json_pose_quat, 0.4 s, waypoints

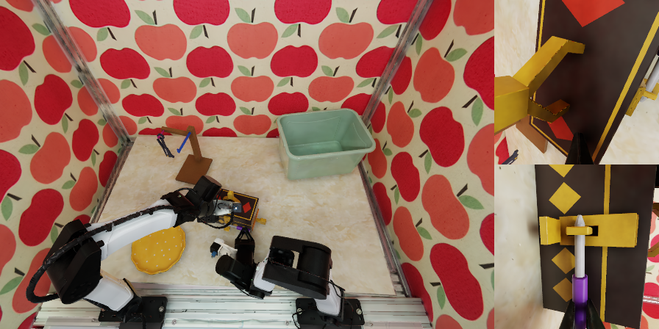R 243 -40 50, 97 1 -25, 25 -7 96, 12. L 314 63 116, 50 -21 -84, -86 0 -51, 0. Camera -87 -64 885, 61 2 -79, 1 -100 -1
{"right": {"position": [0.243, -0.040, 0.050], "rotation": [0.413, 0.579, 0.541, 0.450], "gripper": 0.012}, "left": {"position": [0.314, 0.063, 0.116], "rotation": [0.113, -0.658, 0.699, -0.257], "gripper": 0.000}}

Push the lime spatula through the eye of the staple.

{"right": {"position": [0.247, -0.022, 0.048], "rotation": [0.417, 0.579, 0.541, 0.446], "gripper": 0.000}, "left": {"position": [0.309, 0.067, 0.109], "rotation": [0.110, -0.660, 0.702, -0.242]}}
